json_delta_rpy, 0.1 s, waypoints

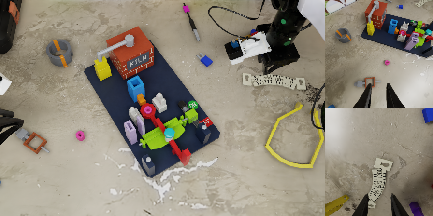R 453 -254 74, -1 2 -100, 99 16 -1, 35. L 262 267 185, 55 -48 -68, -65 -76 1, 22. Camera 11 17 709, 46 -3 -89, -3 -100 2

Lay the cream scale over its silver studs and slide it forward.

{"right": {"position": {"x": 2.8, "y": -4.3, "z": -5.8}, "rotation": {"roll": -1.2, "pitch": -1.3, "yaw": 0.4}, "grip": 0.38}, "left": {"position": {"x": 0.2, "y": 0.8, "z": -0.4}, "rotation": {"roll": -0.1, "pitch": 0.0, "yaw": 0.0}}}
